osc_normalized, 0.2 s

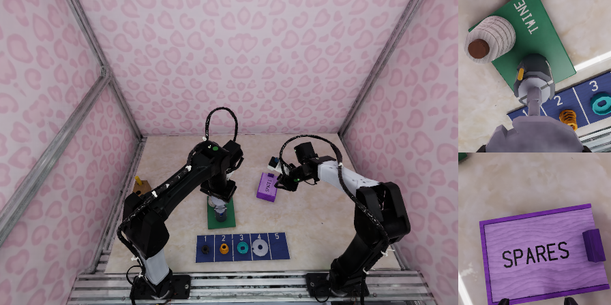R 367 -148 101, 23 50 -84, 89 -46 -3, 37. L 254 99 191, 1 -1 -100, -43 -90 1, 61. Camera -115 61 884, 64 0 -77, -1 -100 -1

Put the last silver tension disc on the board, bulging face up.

[0.112, -0.045, 0.001, 0.064, -0.040, 0.050, 0.22, -0.029, -0.051, 0.042, 0.005, -0.002, -0.016, -0.22]
